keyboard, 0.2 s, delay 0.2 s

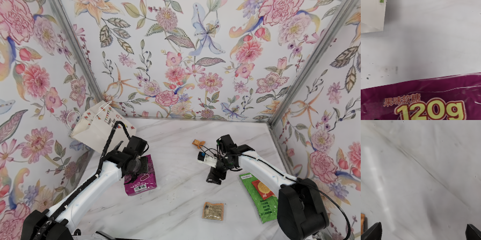R 152 752 362, -39 91 10, 35 5 93, 88. L -191 695 362, -4 91 41, 99 -2 13, 57. Camera 834, 0 72 69, 100 0 0

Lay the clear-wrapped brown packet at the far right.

R> d3 f2 s24 q1 l1 L> f13 x3
